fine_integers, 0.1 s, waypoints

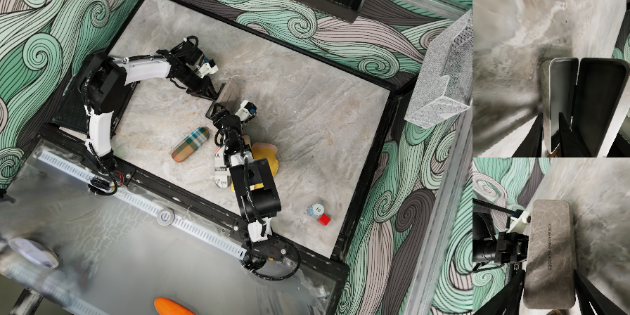R 355 7 60, 65 62 -44, 1 -59 -81, 68. L 404 72 25, 5 -68 -73, 3 -73 68, 19. Camera 6 -217 1010, 22 11 -97, 43 -90 0
35519,667,5960,-20883,3872,-7751,6799,40443,7245,2501,23867,567,413,1899

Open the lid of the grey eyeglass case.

35518,1225,6433,-19250,4470,-6968,4956,40396,7903,2256,25965,640,354,1933
